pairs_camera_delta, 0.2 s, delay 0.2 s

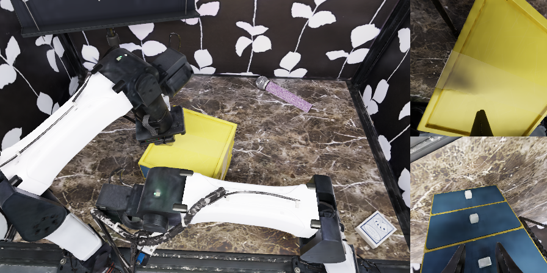R -87 156 613, -7 17 98, -90 -43 1, 35. L -83 10 629, 13 45 89, 98 -19 -6, 0. Camera 777, 1 -58 -82

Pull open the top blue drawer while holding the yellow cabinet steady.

R: position x=+2 y=-19 z=+14 rotation rx=+0.0 ry=-0.2 rz=-0.4 grip=-1
